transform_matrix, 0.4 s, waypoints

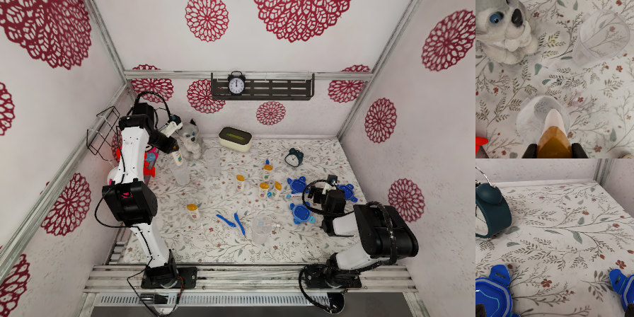R 355 -349 93, 92 -21 -33, -20 -98 4, 93. L 443 320 265, 42 -27 -86, -56 -83 -1, 23. Camera -130 53 879, 64 0 -77, 0 -100 0
right matrix: 0.332 -0.203 0.921 0.355 -0.026 -0.978 -0.206 -0.349 0.943 0.044 -0.330 0.093; gripper: 0.093
left matrix: 0.717 -0.555 0.421 0.443 -0.483 -0.832 -0.275 0.320 0.503 -0.006 -0.864 0.265; gripper: 0.023

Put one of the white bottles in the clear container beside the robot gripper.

left matrix: 0.696 -0.571 0.435 0.450 -0.492 -0.821 -0.291 0.324 0.523 -0.012 -0.852 0.199; gripper: 0.019
